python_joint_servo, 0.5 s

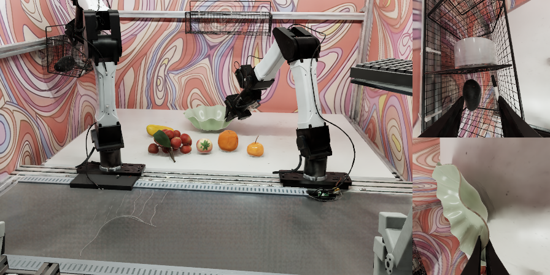R joints 31 110 65 -2 -11 78, 403 -28 68, 47 51 -72, -49 -52 -70, 7. L joints 31 81 102 -69 -3 47, 295 488 345, 54 38 -75, -9 -86 -51, 56. Camera -1072 -108 503, 94 10 -33, 11 -99 0
right.servo_j([0.540, 1.913, 1.133, -0.039, -0.199, 1.362])
right.gripper.move(0.007)
left.servo_j([0.548, 1.409, 1.780, -1.212, -0.044, 0.817])
left.gripper.move(0.056)

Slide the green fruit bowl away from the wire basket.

right.servo_j([0.452, 1.761, 0.984, -0.034, -0.192, 1.368])
right.gripper.move(0.000)
left.servo_j([0.526, 1.299, 1.954, -1.392, -0.065, 0.793])
left.gripper.move(0.058)
